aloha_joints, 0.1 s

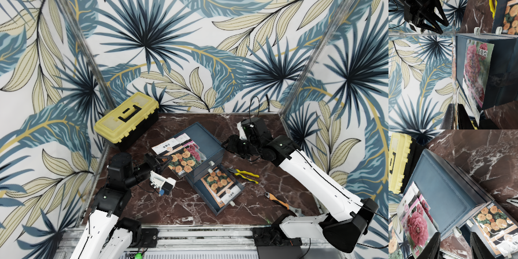R joints 34 76 78 -50 -5 50, 289 -87 278, 48 47 -74, -8 -81 -57, 39. L joints -14 36 40 -22 36 100, 221 148 299, 61 -75 -26, -17 19 -97, 3. Camera -114 62 894, 63 -2 -78, -1 -100 1
[-0.247, 0.636, 0.704, -0.377, 0.627, 1.751, 0.04, 0.591, 1.322, 1.361, -0.878, -0.084, 0.867, 0.44]

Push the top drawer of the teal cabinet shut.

[-0.247, 0.636, 0.704, -0.377, 0.627, 1.751, 0.00, 0.543, 1.420, 1.463, -0.952, -0.225, 0.554, 0.51]
